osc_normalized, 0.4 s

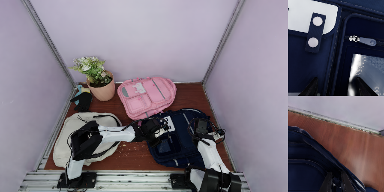R 186 -439 69, 18 -62 -77, -95 -30 2, 12. L 230 -144 46, 24 -52 -82, -92 -40 -2, 57. Camera -120 -71 876, 64 2 -77, 1 -100 -1

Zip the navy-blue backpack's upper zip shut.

[0.154, -0.130, -0.006, 0.007, 0.000, 0.391, 1.00, 0.003, -0.004, 0.003, 0.001, -0.004, 0.000, -0.30]
